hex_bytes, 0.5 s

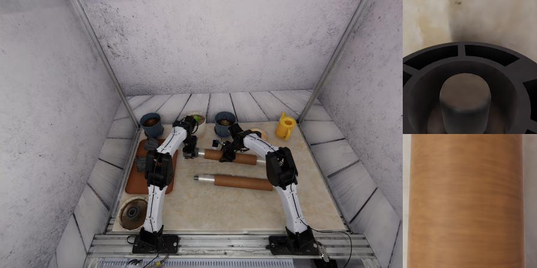R 75 877 567, -57 82 4, 13 3 99, 60. L -89 842 586, 16 98 11, 12 -13 98, 79. Camera 924, -4 76 65, 100 5 0

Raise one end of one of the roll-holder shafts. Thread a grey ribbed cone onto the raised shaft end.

800800800800800800C7470B7FE83D800800800487
